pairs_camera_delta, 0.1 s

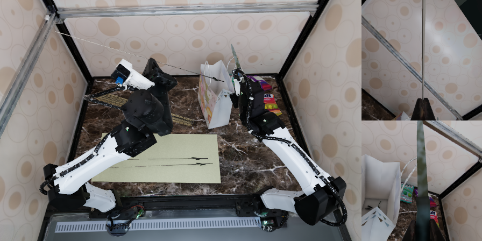R 241 -136 830, 13 -65 75, 89 -26 -38, 17. L -77 -154 587, -17 -89 41, 66 -41 -62, 1. Camera 985, 0 -53 -85

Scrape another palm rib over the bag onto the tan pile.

R: position x=+0 y=+0 z=+0 rotation rx=+0.0 ry=+0.0 rz=-0.1 grip=-17 | L: position x=+53 y=-39 z=-5 rotation rx=+6.6 ry=-9.7 rz=+6.2 grip=-1
